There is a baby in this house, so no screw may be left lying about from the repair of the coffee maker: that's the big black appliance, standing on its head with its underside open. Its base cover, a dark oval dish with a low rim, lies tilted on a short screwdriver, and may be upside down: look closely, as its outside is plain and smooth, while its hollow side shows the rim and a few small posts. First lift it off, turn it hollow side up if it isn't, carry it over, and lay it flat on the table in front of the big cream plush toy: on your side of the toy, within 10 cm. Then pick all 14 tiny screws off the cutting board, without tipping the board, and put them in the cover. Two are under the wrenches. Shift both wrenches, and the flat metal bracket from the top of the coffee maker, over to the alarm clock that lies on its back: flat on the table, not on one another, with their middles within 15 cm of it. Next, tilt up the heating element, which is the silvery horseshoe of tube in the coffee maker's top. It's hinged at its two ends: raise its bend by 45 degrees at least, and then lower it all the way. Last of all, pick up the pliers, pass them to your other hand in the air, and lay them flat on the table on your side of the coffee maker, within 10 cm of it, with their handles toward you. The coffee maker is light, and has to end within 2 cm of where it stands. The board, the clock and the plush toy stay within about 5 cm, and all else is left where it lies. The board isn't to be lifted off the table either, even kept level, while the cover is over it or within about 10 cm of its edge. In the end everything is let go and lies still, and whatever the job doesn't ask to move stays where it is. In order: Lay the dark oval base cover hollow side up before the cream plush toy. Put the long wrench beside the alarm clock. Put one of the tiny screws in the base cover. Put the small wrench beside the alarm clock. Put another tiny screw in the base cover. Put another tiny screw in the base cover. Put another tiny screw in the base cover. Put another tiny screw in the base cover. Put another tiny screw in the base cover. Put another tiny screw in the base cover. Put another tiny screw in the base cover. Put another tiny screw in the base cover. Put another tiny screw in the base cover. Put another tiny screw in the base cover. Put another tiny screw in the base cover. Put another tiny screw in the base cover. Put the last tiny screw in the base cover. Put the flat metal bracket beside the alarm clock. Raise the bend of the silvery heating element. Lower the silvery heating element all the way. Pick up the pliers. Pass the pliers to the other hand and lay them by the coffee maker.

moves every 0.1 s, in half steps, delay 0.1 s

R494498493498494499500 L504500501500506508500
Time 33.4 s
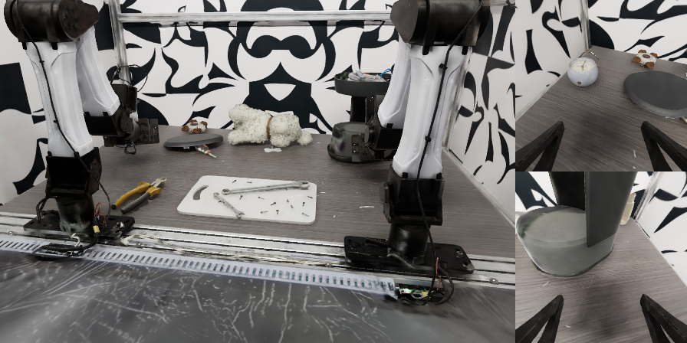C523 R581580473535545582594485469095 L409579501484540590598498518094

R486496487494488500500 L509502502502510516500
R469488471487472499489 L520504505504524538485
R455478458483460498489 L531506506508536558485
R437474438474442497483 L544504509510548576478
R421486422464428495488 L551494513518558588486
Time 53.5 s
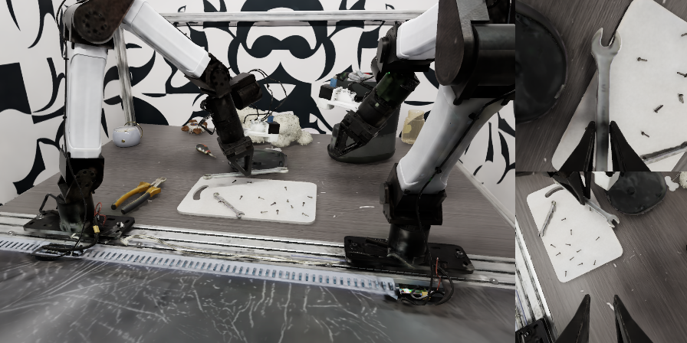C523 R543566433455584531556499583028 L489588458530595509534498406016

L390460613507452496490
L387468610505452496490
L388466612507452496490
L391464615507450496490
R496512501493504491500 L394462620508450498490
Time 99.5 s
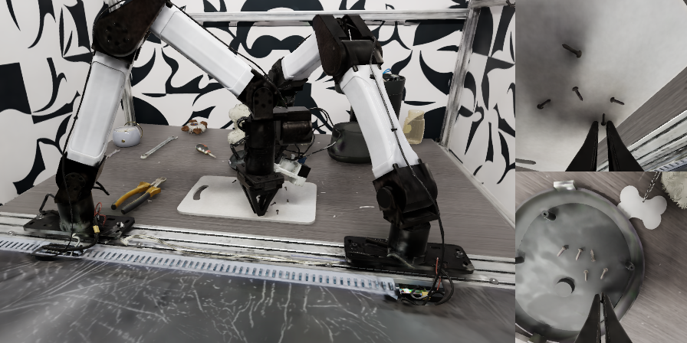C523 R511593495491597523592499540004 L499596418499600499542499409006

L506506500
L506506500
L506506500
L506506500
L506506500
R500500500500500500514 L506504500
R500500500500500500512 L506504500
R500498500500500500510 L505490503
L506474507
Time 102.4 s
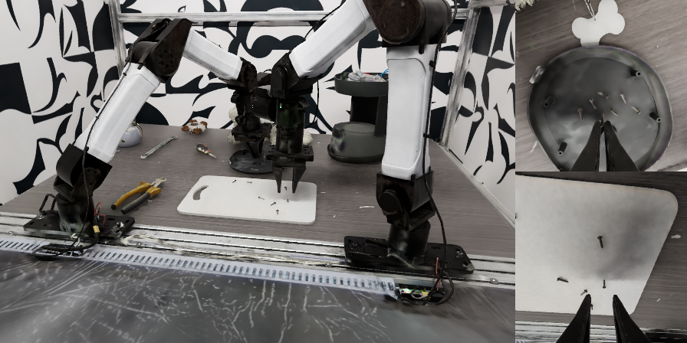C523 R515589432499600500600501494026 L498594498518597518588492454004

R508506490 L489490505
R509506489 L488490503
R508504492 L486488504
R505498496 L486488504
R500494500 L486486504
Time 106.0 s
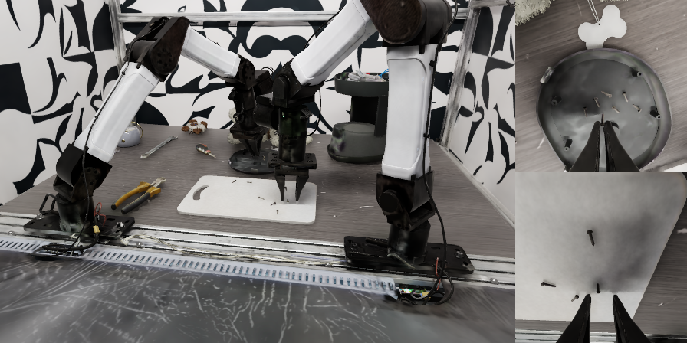C523 R517593430501600499600499494026 L497593499518597519588492454005

R491520507 L498512499500500500511
R493514504 L496510495
R493510504 L495494495
R495508504 L492478494
R495508504 L477452484499500502506
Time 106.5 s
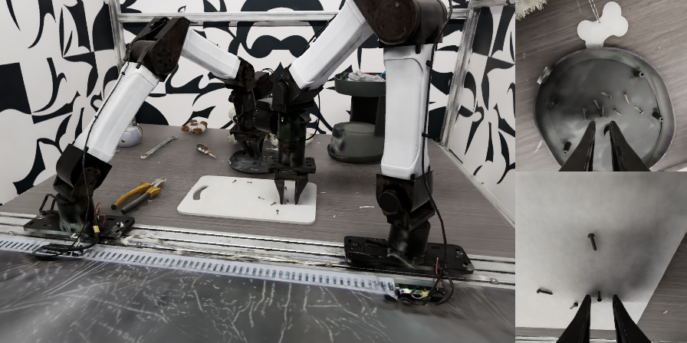C523 R517595430500600499600500495026 L497594499519596519588492454016

R495508504 L459428472497500505506
R494508502500496500474 L424428444494502508505
R496508501500496500474 L396438423491504511500
R496506501500496500489 L372462402487506514500
R498506501 L366480398484508517500
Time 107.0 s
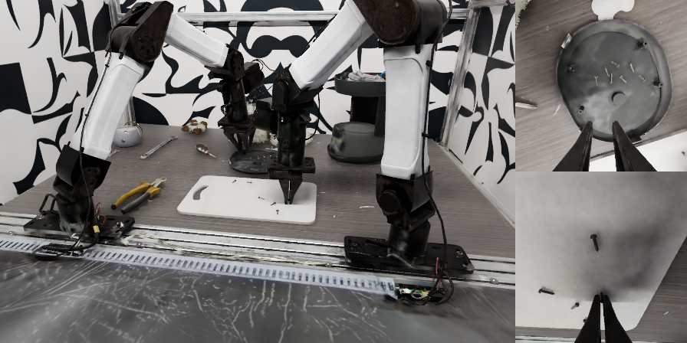C523 R517595430500600500600500495004 L486586490515598515588493454023

R498506501 L368490395484510517500
R498506501 L372490396483510515500
R499492502 L382488404485510514505
R497476505 L390486410487510514505
R493446529502502501497 L417488432491510511500
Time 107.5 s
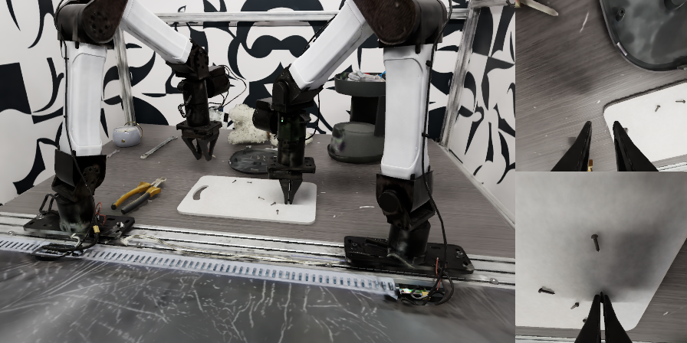C523 R517595430500600500600500496004 L463585471506600505588497452025

R488418555505508503497 L436492447492508508500
R481426603510516508497 L461494471494506508500
R485452635513524509497 L476494482495504505500
R487482655511528509497 L484494488497504505500
R483490664513530509497 L487494489
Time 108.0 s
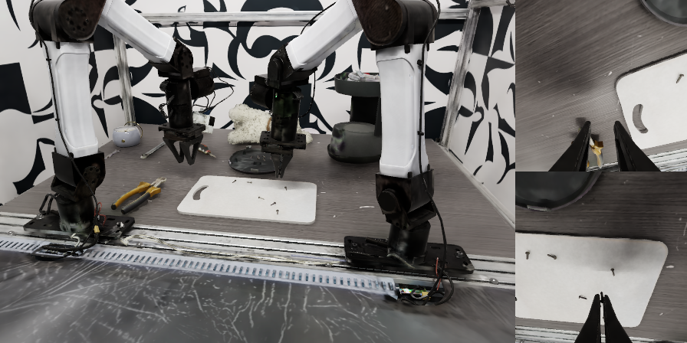C523 R512585445495600506599505491004 L452585463503600502586498449027

R474484677518530514497 L487494489
R469476681523532516497 L487492489
R473480667521532515497 L489494491
R476488654519532516497 L492494492
R483508606511524511497 L495498495
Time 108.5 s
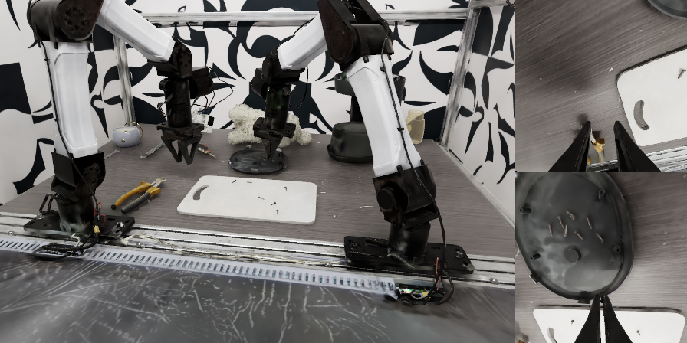C523 R507587481491598517595514473004 L451584462502600501585499448027

R491524567506516507497 L497500497
R498526532503510503497
R496516524505508505497
R496502524508508506497
R497496519508508506497
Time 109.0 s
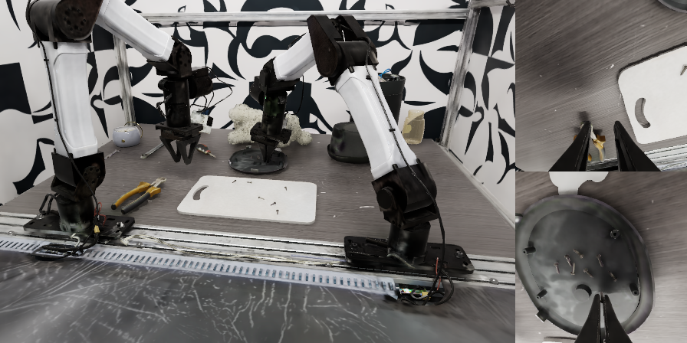C523 R506593491490598519593516468004 L451584461501600500585499448027

R502498514504508505497
R503498510503508503497
R503496510503506503497
R503496510501506504497
R504496507501506502497
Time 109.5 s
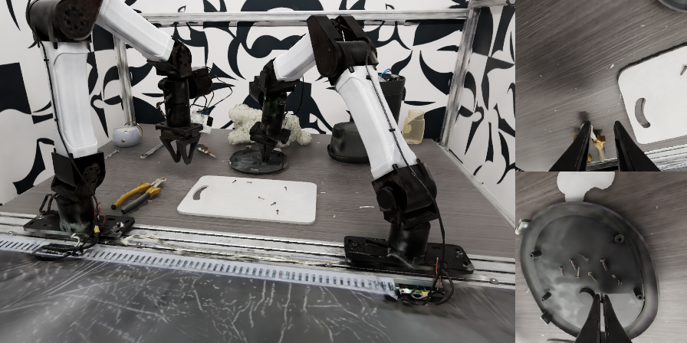C523 R505594492489597521593517468004 L451584461501600500585499448027

R504496507501506502497
R502496506
R499496504
R497496505
R497496505
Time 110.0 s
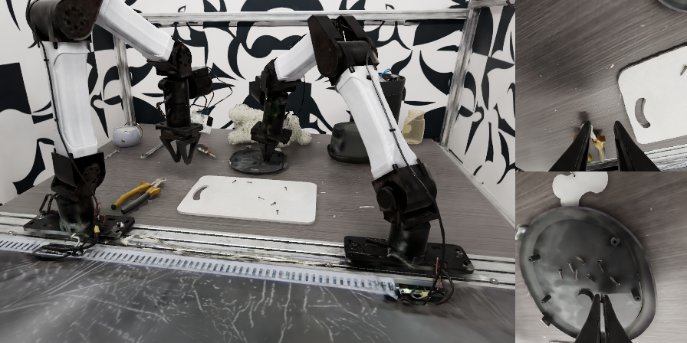C523 R506594492489597521592518465004 L451584461501600500585499448027

R497496505
R499496502
R499496502
hold
hold
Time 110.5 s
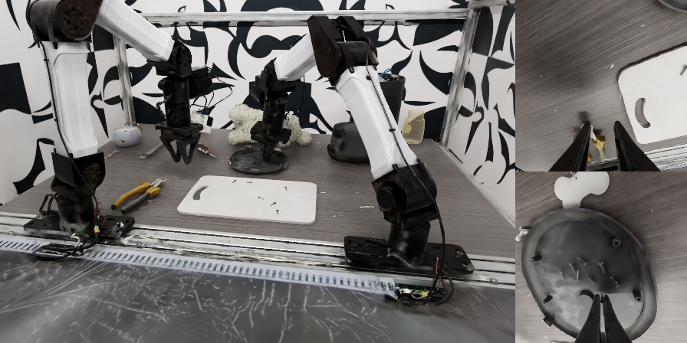C523 R505593493489597522592518465004 L451584461501600500585499448027

hold
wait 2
R501498498500500500514
R501496498500500500513
R501484487500500500513
R502472477
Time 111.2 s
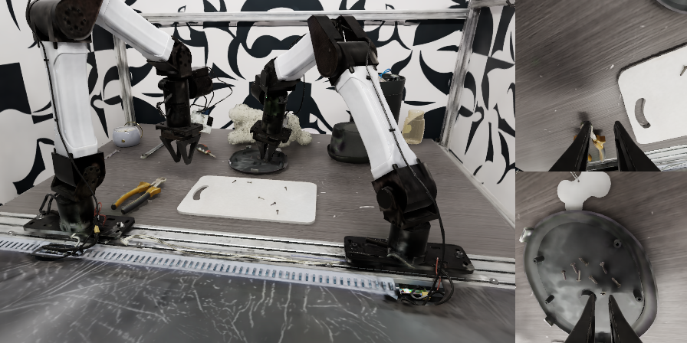C523 R505593493489597522592519465016 L451584462501600501585499448027

R504454439498496499507
R506438401495492497506
R509434359494484493500
R499440338494476493500
R499462322492470492500
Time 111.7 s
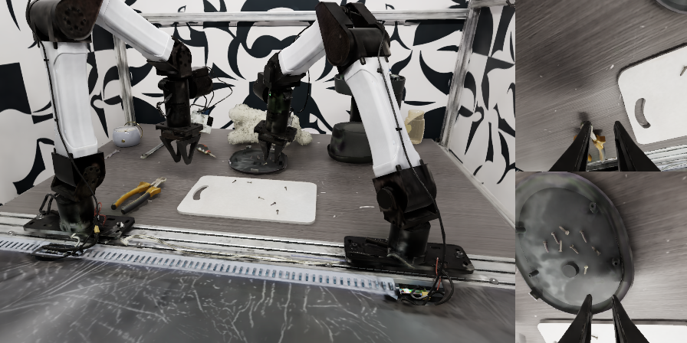C523 R508589479491598517593514467024 L451584462501600501585499448027

R504482318489470489500
R510490319486470487500
R513488320488468487500
R514486326489470489500
R519488329489472489500
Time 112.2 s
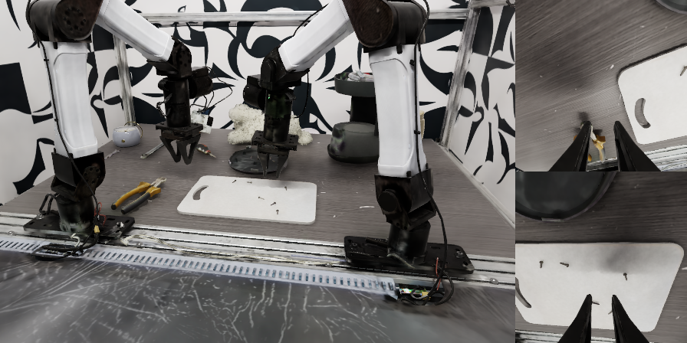C523 R507586444494600507599507486024 L451584462501600501585499448027

R519504358489480489500
R521520380489484489500
R519528424493492491500
R517530456496498495500
R507514481
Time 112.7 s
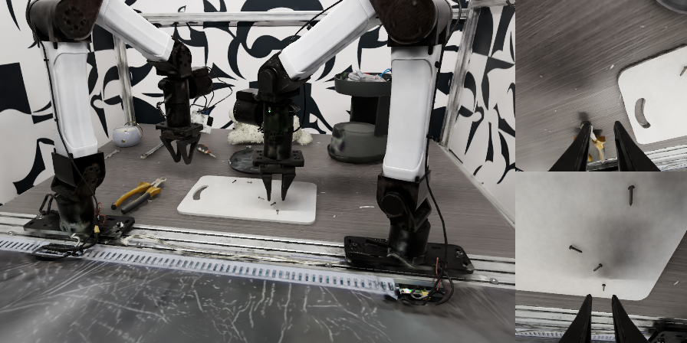C523 R509589421501600499600499500024 L451584462501600501585499448027

R504504491
R504500491
R505500488
R507500488
R509500487
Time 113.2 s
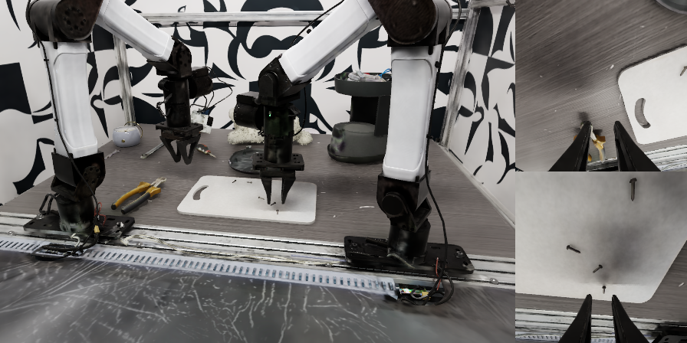C523 R509590420500600500600500499024 L451584462501600501585499448027

R507498488
R502496493
R501496498
hold
hold
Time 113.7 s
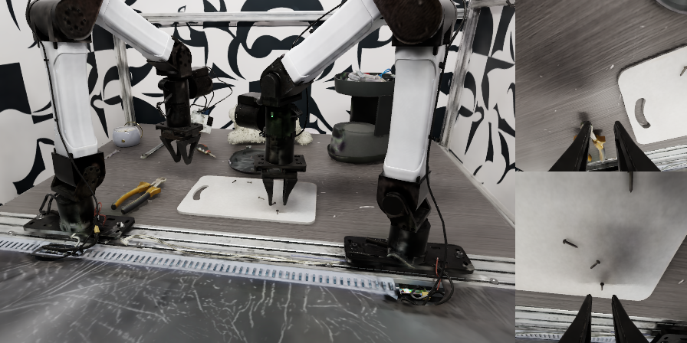C523 R510590419500600500600500500024 L451584462501600501585499448027

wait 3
R500510500
R500522500
R498530501
R495534504500502500500
R493532504
R495532504
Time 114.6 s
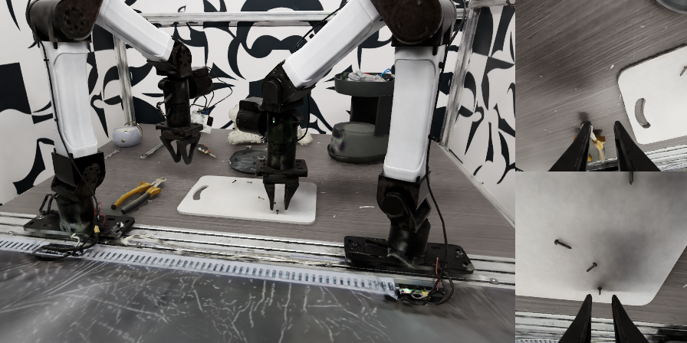C523 R510593418499600500600501499024 L451584462501600501585499448027

R497524503
R497518503
R497514503
R498514501
R500514500
